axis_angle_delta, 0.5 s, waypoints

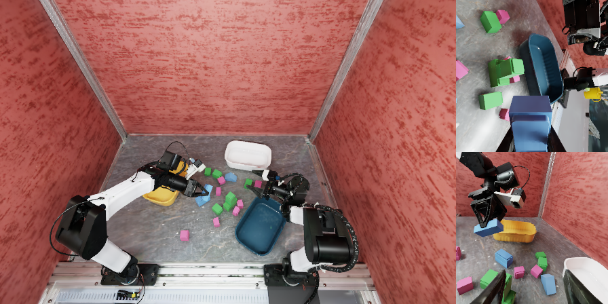R 311 -163 204, 41 91 -1, 90 -40 18, 62. L 266 31 174, -8 -85 -52, -55 -40 73, 31. Camera -114 -64 906, 63 0 -78, 0 -100 0

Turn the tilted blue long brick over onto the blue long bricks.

right position: 0.3 -0.3 0.0; rotation: 0.19 0.76 -0.62 1.5; gripper: 6.2
left position: 1.7 2.3 -4.0; rotation: 0.95 -0.18 -0.25 26.4; gripper: 0.0
